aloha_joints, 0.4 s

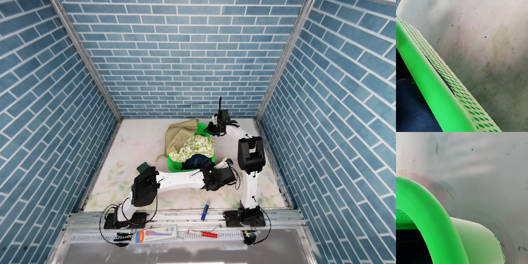R joints 10 120 95 -27 -32 30, 508 -124 123, 41 61 -68, 0 -74 -67, 15. L joints -76 125 104 -46 -51 -6, 246 -138 139, 82 -4 -58, -51 -52 -68, 17. Camera -142 -50 879, 65 -2 -76, -2 -100 1
[-1.320, 2.189, 1.808, -0.799, -0.893, -0.097, 0.18, 0.176, 2.102, 1.650, -0.467, -0.554, 0.526, 0.16]

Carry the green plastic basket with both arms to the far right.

[-1.310, 2.026, 1.606, -0.518, -0.832, 0.292, 0.00, 0.079, 1.918, 1.501, -0.369, -0.512, 0.670, 0.00]
